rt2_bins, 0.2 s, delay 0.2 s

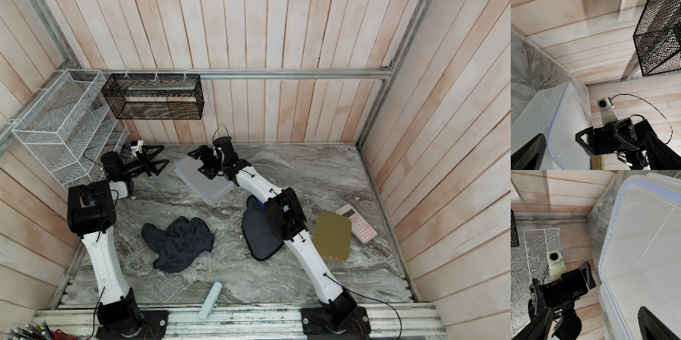R 539 165 127, 41 83 -37, -17 -33 -93, 77. L 564 295 142, 58 -81 -1, -13 -10 99, 94. Camera -122 -64 890, 63 -1 -78, -1 -100 0

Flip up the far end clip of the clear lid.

0 128 128 128 128 128 128 48 136 125 127 128 128 122 3
